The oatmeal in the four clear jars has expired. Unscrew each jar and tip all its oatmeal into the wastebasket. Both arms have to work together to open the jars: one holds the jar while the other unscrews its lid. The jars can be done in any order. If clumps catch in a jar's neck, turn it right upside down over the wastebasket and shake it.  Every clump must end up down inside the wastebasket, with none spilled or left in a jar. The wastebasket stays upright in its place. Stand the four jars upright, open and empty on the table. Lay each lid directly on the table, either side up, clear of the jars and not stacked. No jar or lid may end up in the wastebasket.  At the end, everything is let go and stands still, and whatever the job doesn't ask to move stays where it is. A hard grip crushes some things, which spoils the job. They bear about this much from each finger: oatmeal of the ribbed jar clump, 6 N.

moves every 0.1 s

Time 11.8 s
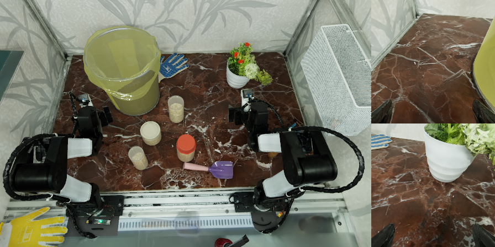C562 R563703385489545588598492516094 L407704375466548581593503537094

R493507495492501498500
R485513489485501497500
R472506487481500496500
R467493488483500496500
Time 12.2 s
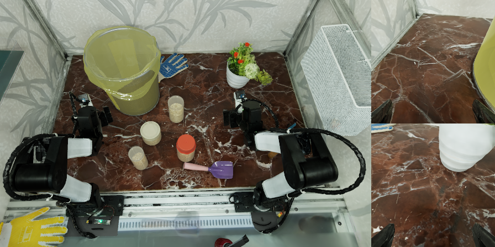C562 R558707382488556582598491520094 L407704375466548581593503537094

R477490491487502497500
R479489489488503497500
R479491486487503497500
R475486487489501497500
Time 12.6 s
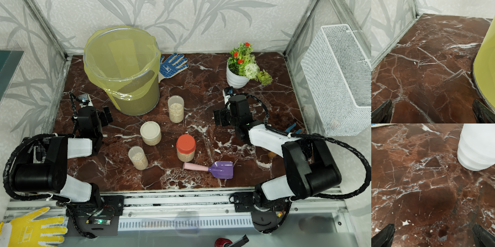C562 R546703379488566574596491525094 L407704375466548581593503537094

R472478488491501498500
R472476488491501498500
R471477487490501498500
R470476486490501498500
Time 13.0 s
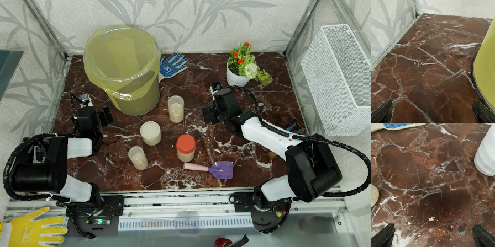C562 R534695376485572568595492530094 L407704375466548581593503537094

R471479484489502497500
R471483483488502496500
R484493486490503496500
R477488485489502496500
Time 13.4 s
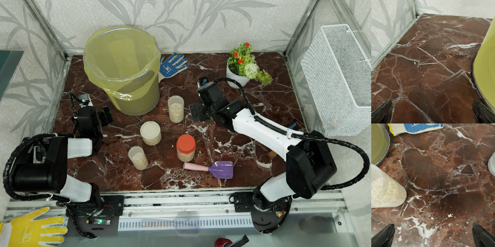C562 R523688372484577562594494533094 L407704375466548581593503537094

R467479483489501497500
R449467483490500500500
R445463482491500501500
R461478486492502500500
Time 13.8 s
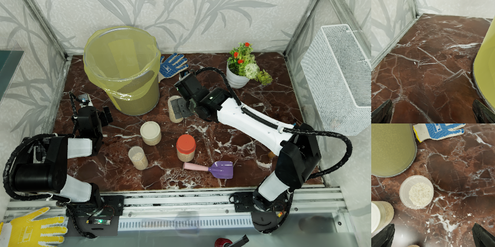C562 R504676369478580556593499537094 L407704375466548581593503537094

R476493491493503499500
R489503495494504497500
R492504497495503498500
R493503500498502499500
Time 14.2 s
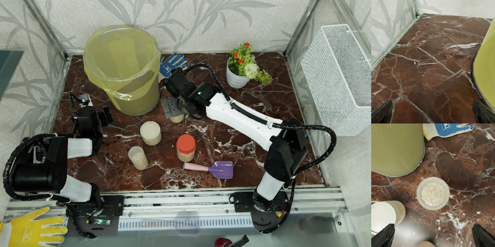C562 R499676367480583552593500536094 L407704375466548581593503537094

R496504502
R498506503499501499500
R497508505
R497509506
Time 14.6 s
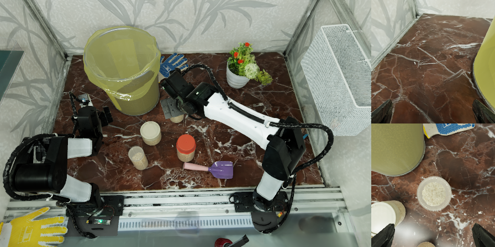C562 R498677367480584551593500536094 L407704375466548581593503537094

R497508507500501499500
R496506506
R497504504
R498502504
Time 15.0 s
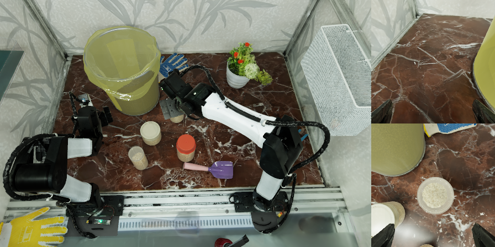C562 R498679368481584551593500536094 L407704375466548581593503537094

R499501503
R499501503
R498501503
R499501502
R499500502
R500498502
